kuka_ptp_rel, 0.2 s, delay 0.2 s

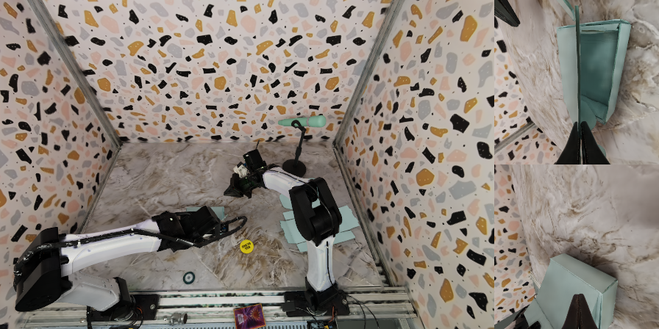R joints 25 114 79 -25 -41 40, 370 -9 100, 7 75 -66, -2 -66 -75, 0. L joints -60 82 54 -42 -34 36, 231 95 121, 63 4 -77, -77 0 -63, 1. Camera -142 -67 858, 66 -3 -75, -2 -100 1

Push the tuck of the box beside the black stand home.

R: GRIP(0.5)
L: PTP_REL {A1 -2.02, A2 0.51, A3 -3.17, A4 3.60, A5 -2.90, A6 -1.46}
L: GRIP(0.0)
